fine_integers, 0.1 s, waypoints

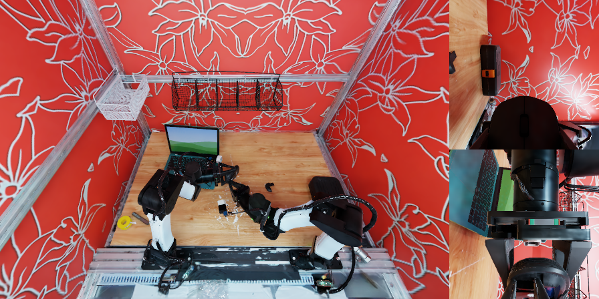R 267 40 159, 82 57 -8, 5 7 100, 14. L 318 31 168, 12 -99 4, 5 5 100, 58. Camera -137 67 870, 65 0 -76, 0 -100 0
26679,3994,15873,8707,17253,15725,1389,31847,3062,16833,15228,1363,520,5827

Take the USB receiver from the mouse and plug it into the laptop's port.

26779,1627,15497,9007,17062,15389,800,33159,3981,16547,15208,1873,777,1701
